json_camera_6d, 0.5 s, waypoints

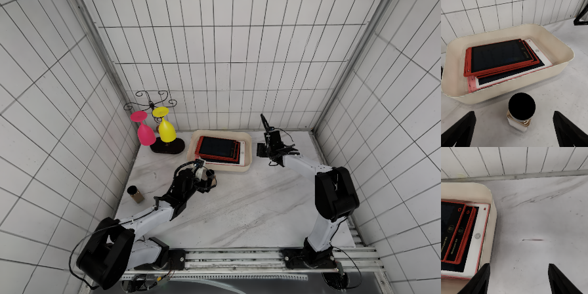R 236 9 965, -1 -11 99, 100 4 1, 63. L -78 124 861, 39 -36 85, 90 34 -28, 84. Camera 892, -1 -63 -77
{"right": {"position": [0.236, 0.009, 0.965], "rotation": [0.037, -0.993, -0.108, 0.999, 0.036, 0.010], "gripper": 0.063}, "left": {"position": [-0.078, 0.124, 0.861], "rotation": [0.186, -0.870, -0.457, 0.900, 0.337, -0.276], "gripper": 0.084}}

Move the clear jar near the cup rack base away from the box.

{"right": {"position": [0.200, 0.005, 0.985], "rotation": [0.065, -0.987, 0.145, 0.998, 0.061, -0.030], "gripper": 0.050}, "left": {"position": [-0.068, 0.127, 0.861], "rotation": [0.209, -0.873, -0.441, 0.880, 0.365, -0.305], "gripper": 0.083}}
